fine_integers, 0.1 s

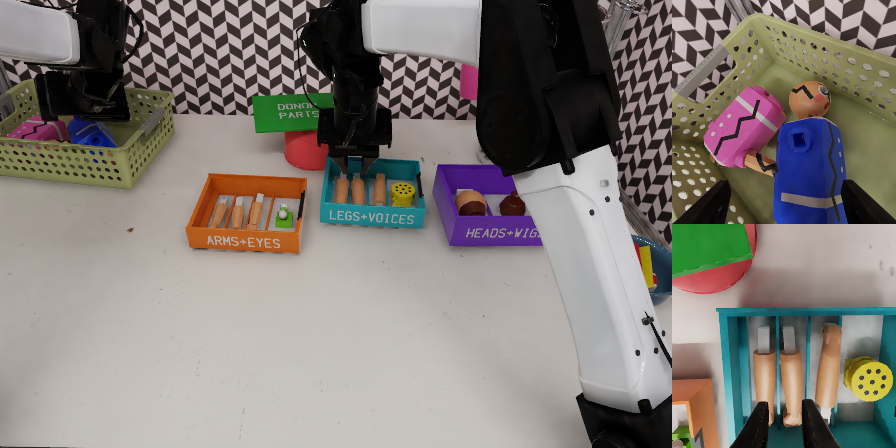R 456 -87 74, 27 -6 -96, -8 -100 4, 24. L 571 361 97, 54 55 -63, 51 -81 -27, 73. Camera -157 -24 480, 76 -5 -65, -4 -100 3
45609,-8743,7373,30584,-1216,4283,2418,57107,36088,9741,-24216,-5349,-9879,7260

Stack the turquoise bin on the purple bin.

44353,-4638,9457,30642,-1347,5723,2338,57183,36113,13349,-24058,-5492,-10401,7282
